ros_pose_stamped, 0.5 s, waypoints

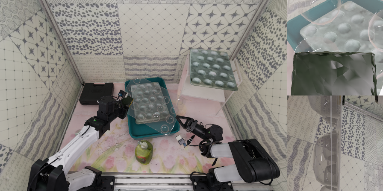R 280 -136 210, 55 83 13, -40 12 91, 4. L 358 162 228, 81 -36 -46, -47 -87 -13, 51. Camera -119 55 884, 64 0 -77, 0 -100 0
right_pose: {position: {x: 0.2797, y: -0.1359, z: 0.2096}, orientation: {x: 0.056, y: 0.657, z: 0.661, w: 0.359}}
right_gripper: {position: 0.0036}
left_pose: {position: {x: 0.3580, y: 0.1624, z: 0.2283}, orientation: {x: 0.821, y: -0.240, z: 0.514, w: 0.070}}
left_gripper: {position: 0.0509}

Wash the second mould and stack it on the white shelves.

right_pose: {position: {x: 0.2784, y: -0.1367, z: 0.2148}, orientation: {x: 0.050, y: 0.650, z: 0.663, w: 0.368}}
right_gripper: {position: 0.0000}
left_pose: {position: {x: 0.3179, y: 0.0982, z: 0.2099}, orientation: {x: 0.829, y: -0.242, z: 0.500, w: 0.067}}
left_gripper: {position: 0.0466}
